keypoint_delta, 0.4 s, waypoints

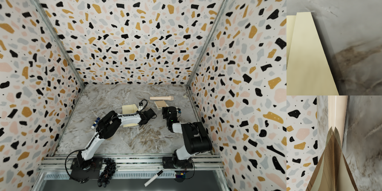R 184 789 522, -16 40 90, 7 92 -40, 2. L -22 868 514, -21 64 74, 98 9 19, 38. Camera 883, 1 77 64, 100 -1 0

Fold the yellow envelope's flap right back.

R501500501498505497498497501 L493446502510505494518511498
